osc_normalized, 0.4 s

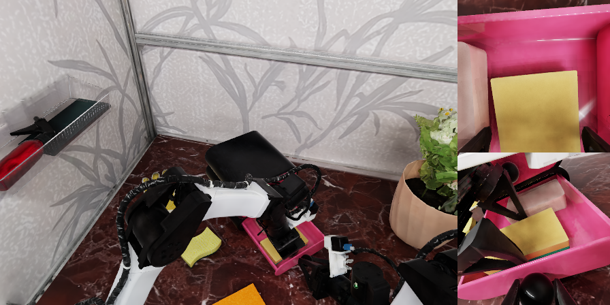R 324 -61 34, 64 69 -34, 59 -72 -36, 31. L 370 7 37, 24 -25 -94, -74 -68 -1, 82. Camera -110 29 760, 72 20 -66, 27 -96 0

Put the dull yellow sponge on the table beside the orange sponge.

[0.000, 0.000, 0.000, 0.000, 0.000, 0.000, 1.00, 0.000, -0.002, -0.001, 0.000, 0.000, 0.000, -0.75]
